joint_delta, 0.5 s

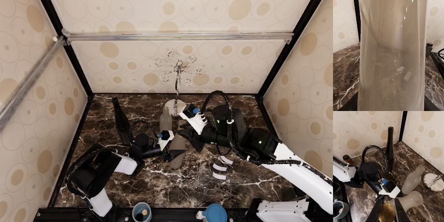R joints 53 71 81 -38 -6 -4, 220 4 370, 45 77 -45, 86 -51 1, 20. L joints -35 97 28 63 42 2, 275 -4 161, 26 -96 -9, -96 -27 5, 65. Camera -127 54 899, 63 0 -77, 1 -100 0

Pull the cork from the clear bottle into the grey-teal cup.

R550575546394431427480 L500385510369455494460
